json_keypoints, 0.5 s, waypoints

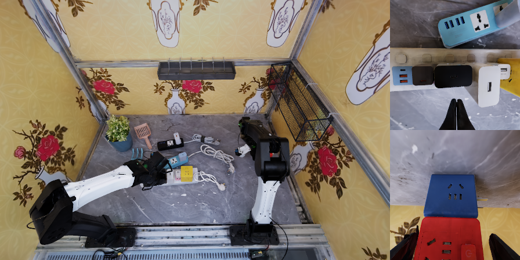R 370 -416 89, -4 -61 -79, 100 -4 -2, 88. L 231 108 93, 34 -12 -93, 6 -99 15, 0. Camera -134 -62 882, 65 0 -76, -1 -100 -1
{"right": {"points": [374.9, -343.0, 184.3, 316.2, -413.3, 89.8, 424.0, -418.1, 88.0]}, "left": {"points": [190.1, 122.9, 204.6, 231.2, 98.1, 94.2, 230.1, 117.8, 91.2]}}

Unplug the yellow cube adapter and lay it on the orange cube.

{"right": {"points": [370.9, -318.5, 224.6, 311.8, -383.9, 126.8, 420.0, -388.6, 124.6]}, "left": {"points": [190.0, 123.0, 204.6, 231.3, 98.1, 94.2, 230.2, 117.9, 91.2]}}
